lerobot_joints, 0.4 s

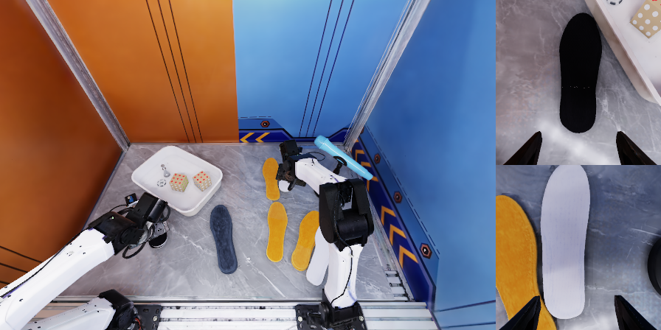R joints 12 119 88 -35 14 26, 484 -245 67, 45 -16 -88, -31 -95 1, 69. L joints -26 65 46 -52 -25 -52, 236 265 118, 44 26 -86, 51 -86 0, 76. Camera -61 -64 788, 65 0 -76, 0 -100 -1
{"right_j1.pos": 11.8, "right_j2.pos": 119.2, "right_j3.pos": 88.5, "right_j4.pos": -35.0, "right_j5.pos": 13.6, "right_j6.pos": 26.1, "right_grip.pos": 76, "left_j1.pos": -25.9, "left_j2.pos": 65.3, "left_j3.pos": 45.5, "left_j4.pos": -52.2, "left_j5.pos": -25.3, "left_j6.pos": -52.2, "left_grip.pos": 83}

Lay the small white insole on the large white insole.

{"right_j1.pos": 12.0, "right_j2.pos": 121.3, "right_j3.pos": 90.8, "right_j4.pos": -35.5, "right_j5.pos": 13.7, "right_j6.pos": 26.3, "right_grip.pos": 83, "left_j1.pos": -25.9, "left_j2.pos": 65.3, "left_j3.pos": 45.5, "left_j4.pos": -52.2, "left_j5.pos": -25.3, "left_j6.pos": -52.2, "left_grip.pos": 83}
